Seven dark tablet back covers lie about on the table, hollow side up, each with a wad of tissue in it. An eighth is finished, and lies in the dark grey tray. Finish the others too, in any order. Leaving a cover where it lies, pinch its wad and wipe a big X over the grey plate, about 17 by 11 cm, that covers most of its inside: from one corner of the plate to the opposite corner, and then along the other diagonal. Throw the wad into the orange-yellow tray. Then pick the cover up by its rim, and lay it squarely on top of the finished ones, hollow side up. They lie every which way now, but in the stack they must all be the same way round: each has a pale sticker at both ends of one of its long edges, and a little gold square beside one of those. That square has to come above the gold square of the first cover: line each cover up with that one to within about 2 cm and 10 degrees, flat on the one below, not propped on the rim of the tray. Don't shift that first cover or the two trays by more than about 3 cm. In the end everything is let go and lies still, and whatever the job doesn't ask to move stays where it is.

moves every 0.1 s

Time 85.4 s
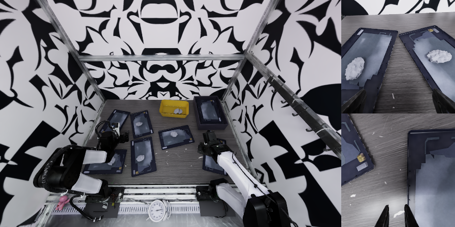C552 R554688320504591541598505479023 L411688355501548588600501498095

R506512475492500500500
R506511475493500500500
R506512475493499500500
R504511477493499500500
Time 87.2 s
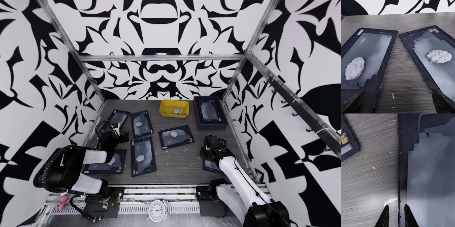C552 R556692312504594534598504479023 L411688355501548588600501498095

R501517501
R501515505
R501510508
R500508509503500500500
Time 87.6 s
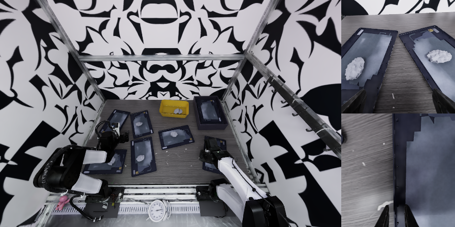C552 R557698310504595532598503478023 L411688355501548588600501498095

R500507509503500500500
R500507508
R501507507
R501506507
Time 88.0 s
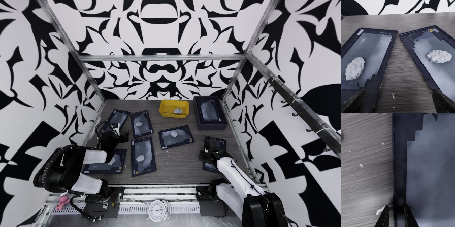C552 R557699310504595532598504478023 L411688355501548588600501498095

R501506507
R501505507503500500500
R501504507504500500500
R501504507504500500500
R501505507503500500500
R501506507
R501505507503500500500
R501504508504500500500
R501504508503500500500
R501504507503500500500
R501504507503500500500
R501504508504500500500
R501504507503500500500
R501504507503500500478
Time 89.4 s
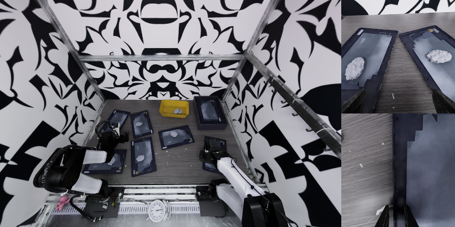C552 R557699311504595532598503478016 L411688355501548588600501498095

R501504507503500500478
R499504507503499501491
R500504506
R500504506
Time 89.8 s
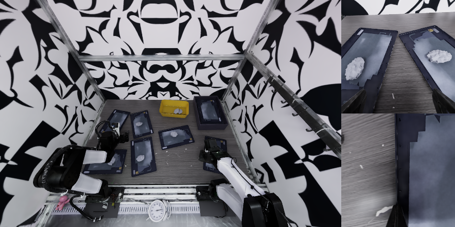C552 R557699311504594533598504478002 L411688355501548588600501498095

R500504506
R500481506
R500458506
R500437506
R501422509503500500499
R502445505
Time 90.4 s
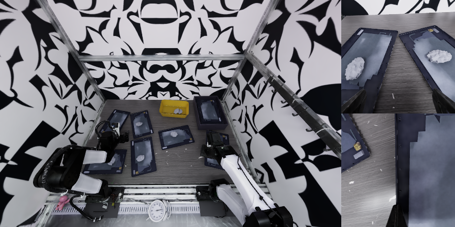C552 R556682315502593537598506479002 L411688355501548588600501498095

R504474496
R504496491496500498499
R503498495497500498499
R502495501
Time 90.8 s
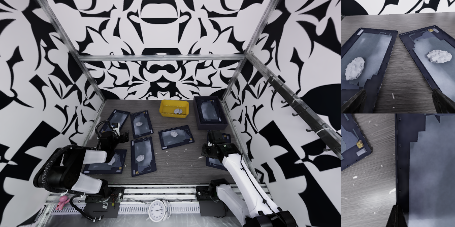C552 R556679312503595532597505478002 L411688355501548588600501498095

R502494504
R502494505
R502494506503500499499
R502494506
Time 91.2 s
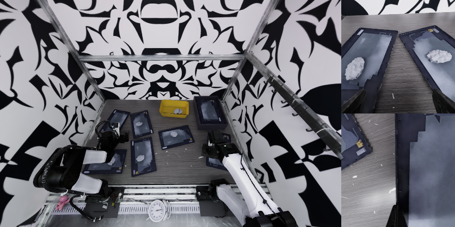C552 R556679312503595532598504478002 L411688355501548588600501498095

R501495505
R501497504
R501499502
hold
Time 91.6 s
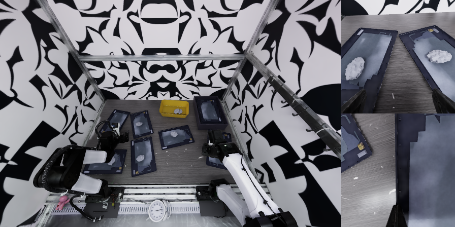C552 R557678313504594534598504478002 L411688355501548588600501498095

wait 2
R500479508
R501457514501499500499
R501450529500497500499
R502459537499495500499
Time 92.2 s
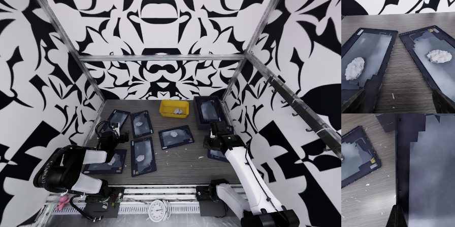C552 R557664322504592539598505479002 L411688355501548588600501498095

R501487536495494500499
R500504533493493501499
R498509534495493502499
R497506540498493502499
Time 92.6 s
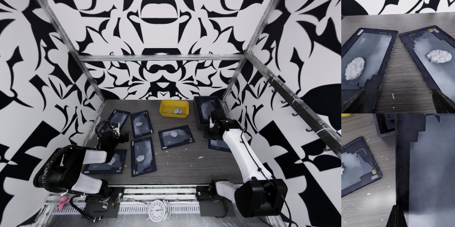C552 R559664333504594533598502482002 L411688355501548588600501498095

R497502546501493502499
R497502548502493502499
R497501533502494502499
R496502532502494503499
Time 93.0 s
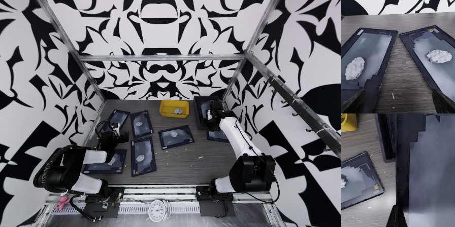C552 R560665346503594533599502487002 L411688355501548588600501498095

R496502534501494503499
R497503544501494503499
R498505547501494502499
R497506545501494502499
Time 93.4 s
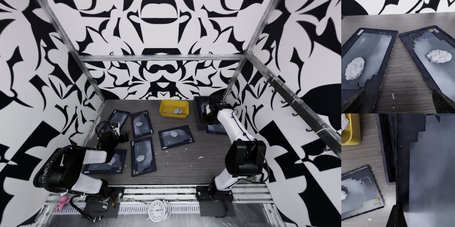C552 R560666358501594533600502491002 L411688355501548588600501498095

R497505544500494502499
R497504545500494503499
R498505544500494503499
R498507536498494503499
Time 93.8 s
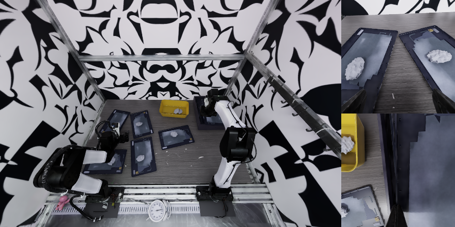C552 R561667377500593537600502496002 L411688355501548588600501498095

R496508521497495502499
R495507516496495502499
R495507512496495503499
R495506514496496503499
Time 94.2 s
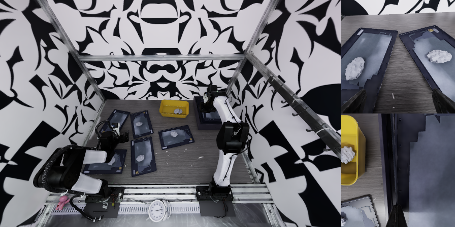C552 R561668386499593537600502499002 L411688355501548588600501498095

R495508511496496503499
R496508507495497503499
R496508504496497503499
R496507503496498503499
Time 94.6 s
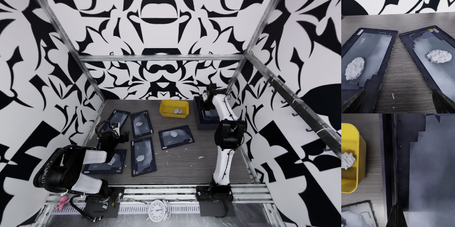C552 R562669390498593536600502501002 L411688355501548588600501498095

R495507502496498503499
R495507504496498503499
R495507503496497503499
R495508500496498503499
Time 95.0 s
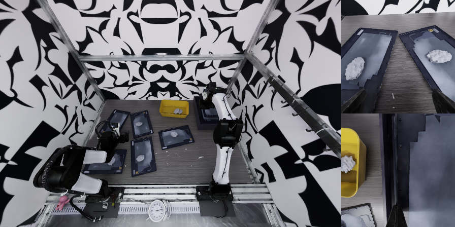C552 R562669393498593536600502502002 L411688355501548588600501498095

R495508496496498503499
R495507495496498503499
R495506495497498503499
R495506496497499503499
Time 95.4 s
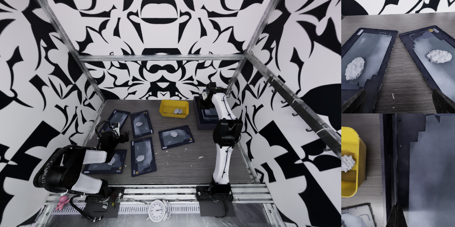C552 R562669393498593536600502502002 L411688355501548588600501498095

R495506496497499503499
R496506496497499502499
R497505497
R498504498
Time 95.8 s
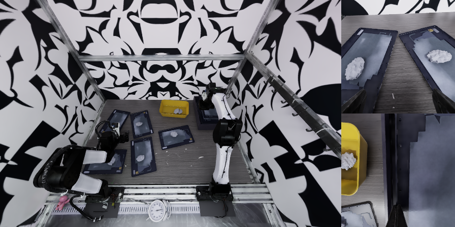C552 R561670392495594533600504503002 L411688355501548588600501498095

hold
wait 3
R500508500
R500515500
R500520500
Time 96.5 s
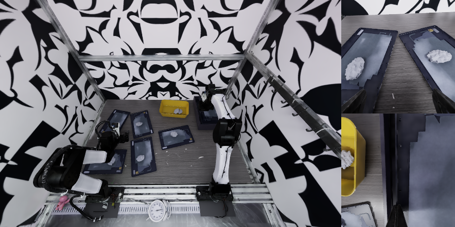C552 R560674391495595531600504503002 L411688355501548588600501498095

R500516501
R500508505504500500499
R500503506505500500499
R500502505504500500499
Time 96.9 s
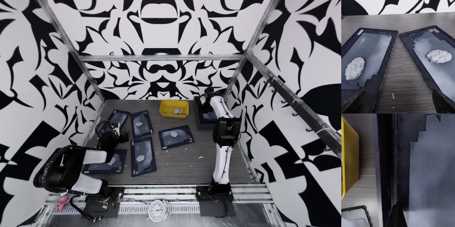C552 R560680391495595531600504503002 L411688355501548588600501498095

R500502502504500500499
R500503501
R500503500
hold
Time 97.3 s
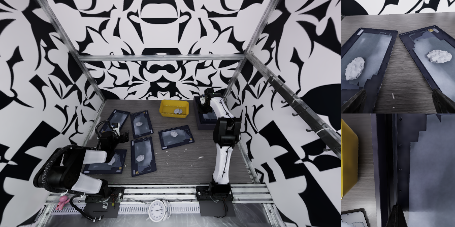C552 R561681392495595532600504503002 L411688355501548588600501498095

hold
hold
hold
hold
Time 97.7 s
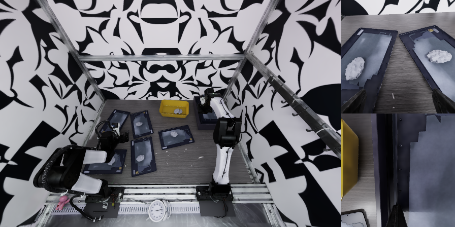C552 R561681392495594533600504503002 L411688355501548588600501498095

hold
hold
hold
hold
R500501500499500500515
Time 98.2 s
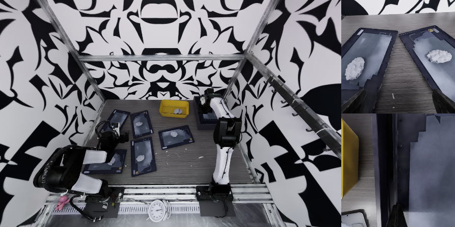C552 R561681392495594534600504503003 L411688355501548588600501498095

R500501499499500500515
R500501499499500500512
R501501499
R502502499
R502502499
R503479493
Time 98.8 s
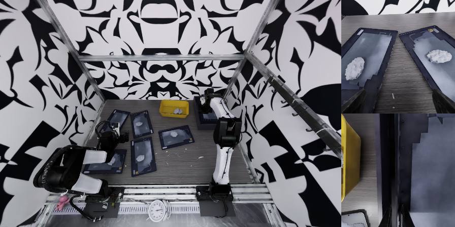C552 R560681392494594534600505504015 L411688355501548588600501498095

R504457487
R494453480500494499500
R483457474501488499500
R469475467501481499508
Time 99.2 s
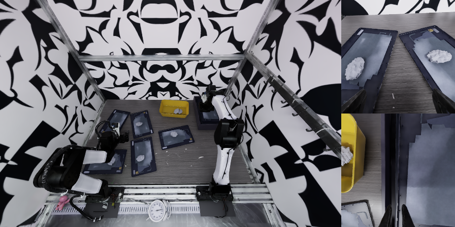C552 R561673389495594533600503508017 L411688355501548588600501498095

R461487466501477500508
R463490476502480501500
R461493483505478502507
R461493485507477502507
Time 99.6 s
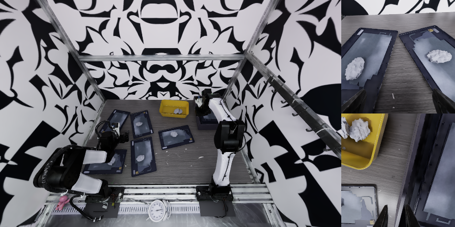C552 R553675381490595529597502525026 L411688355501548588600501498095

R468490486507482502505
R463488486508480502508
R459488486509478503508
R466489487508481503505
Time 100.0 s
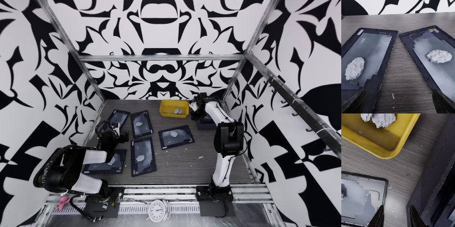C552 R543679374485595527590501544036 L411688355501548588600501498095

R463491486507479503508
R461492485508478503508
R467491486507482503500
R462492483506480504508
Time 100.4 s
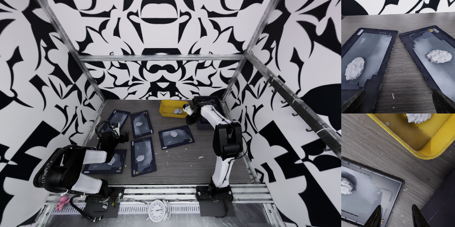C552 R536682370481595526581501559044 L411688355501548588600501498095

R460492484507478504507
R467490486506481504500
R463492482506479504508
R460493481506478504508
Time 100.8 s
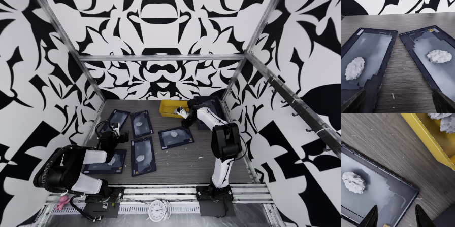C552 R527685366475594524568500574055 L411688355501548588600501498095

R467492483505482504505
R465493483505481505500
R467492484505482505500
R468493483505482505500
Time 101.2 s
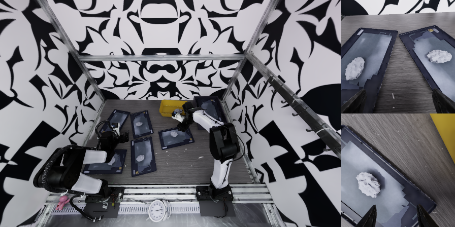C552 R520688362471593521556499583058 L411688355501548588600501498095

R473490486504486505500
R476489487504487505500
R479489489503489505500
R479490488503489504500
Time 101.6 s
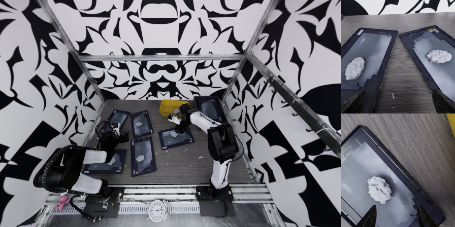C552 R514689359468593519544497590058 L411688355501548588600501498095

R479490488502490504500
R481491488502491504500
R483492488501492504500
R483493488501492504500
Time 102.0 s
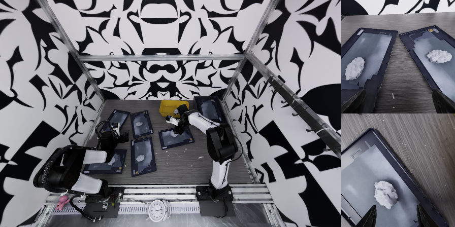C552 R511689358466592518538496592058 L411688355501548588600501498095

R483493488501492504500
R484493489501493504500
R487492490500495504500
R489491492500496504500
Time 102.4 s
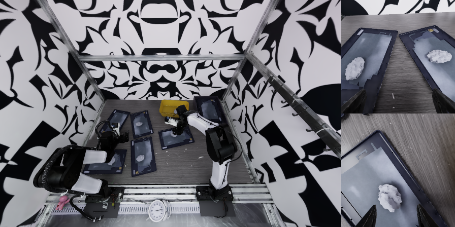C552 R509690357465592517534496594058 L411688355501548588600501498095

R490491492500497504500
R491491492500497504500
R491491492499498504500
R492491493500498503500
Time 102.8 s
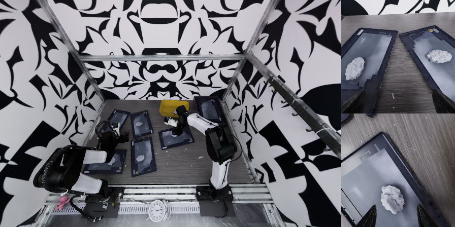C552 R507690356463592516533497594058 L411688355501548588600501498095

R494491496
R497492497
R500496498
R502501499
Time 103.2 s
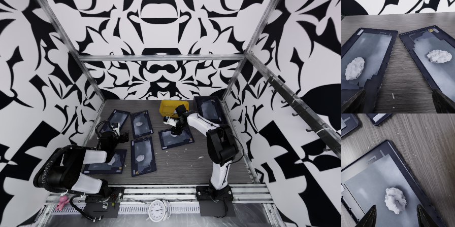C552 R506687355461590517532496595058 L411688355501548588600501498095

R502503499
R502503499
R502503499
R502503499
R502502499
R501502500
hold
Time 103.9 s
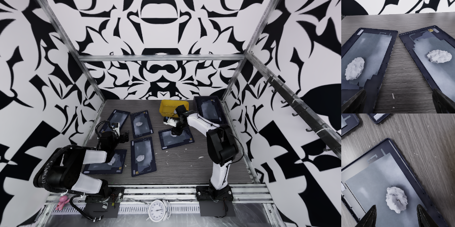C552 R506687355461591516532497595058 L411688355501548588600501498095

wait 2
R501509500500495500500
R500516500500489500500
R500516500499489500500
R498521499499487500500
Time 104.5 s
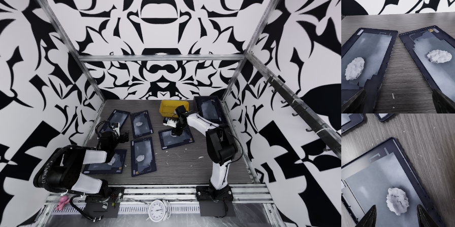C552 R506688354460591515526496596058 L411688355501548588600501498095

R499522500499487500500
R499521501499487500500
R500516502499491501500
R499513503500492501500
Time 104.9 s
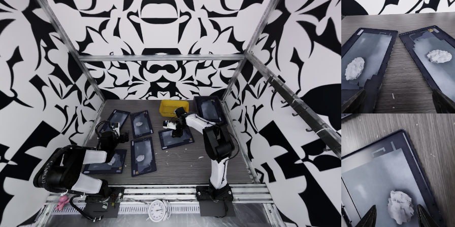C552 R506694353460591509515497599058 L411688355501548588600501498095

R499511504500492501500
R499512504500491501500
R499514504500491501500
R499514504500491501500
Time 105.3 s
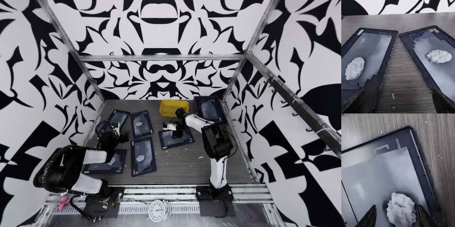C552 R505697352459591505507497600058 L411688355501548588600501498095

R499510504500494501500
R498507505500496502500
R499504506500497502500
R499503506
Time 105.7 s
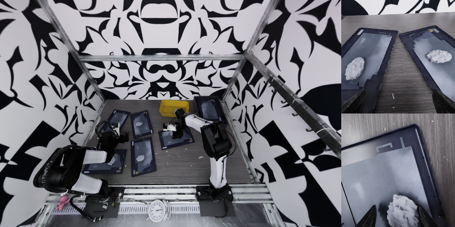C552 R505698352459591504503497600058 L411688355501548588600501498095

R499504506
R499504505
R499504504
R500502502
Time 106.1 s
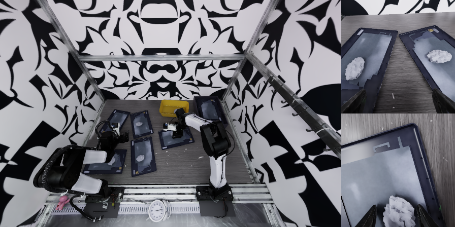C552 R505699353458591503502497600058 L411688355501548588600501498095

hold
hold
hold
hold
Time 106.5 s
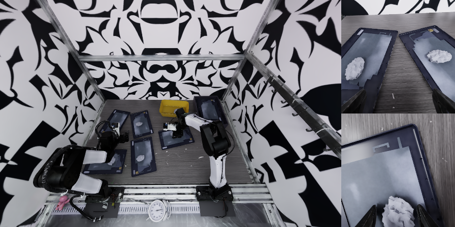C552 R505699354458590503502497600058 L411688355501548588600501498095

R500500500500501500460
R500500500500501500460
R500500500500501500461
R500500500500501500469
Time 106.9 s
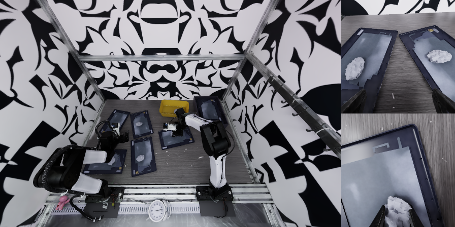C552 R505699354458590503502497600032 L411688355501548588600501498095

R500500500500501500469
R500500500500500500469
R508485505500508500490
R515470510500516500490
R522472514500523499490
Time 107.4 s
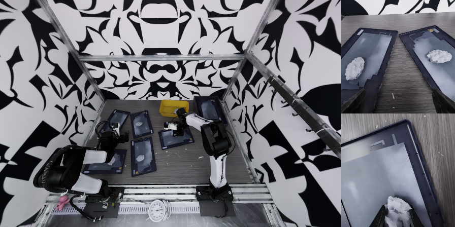C552 R507698355458591504510500600032 L411688355501548588600501498095

R525473516502526499490
R526480517503528499490
R527489516503528498490
R528495515502529498490
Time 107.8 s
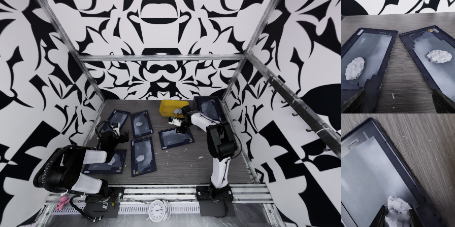C552 R515694359461591515535500594032 L411688355501548588600501498095

R528496517502529498490
R528496518504529498490
R528498520505529498490
R520499516505529498490
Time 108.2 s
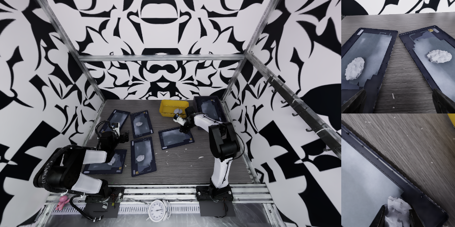C552 R522697362468592523559501580032 L411688355501548588600501498095

R513498512505530498490
R507497509506530498490
R505495509506530498490
R504497509506522498490
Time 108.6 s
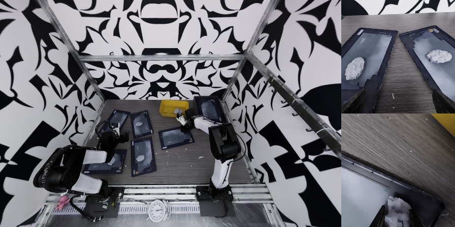C552 R525699363475592530577500564032 L411688355501548588600501498095

R504500508506515498490
R500502507506508498490
R495504507505505497490
R489504499505503497490
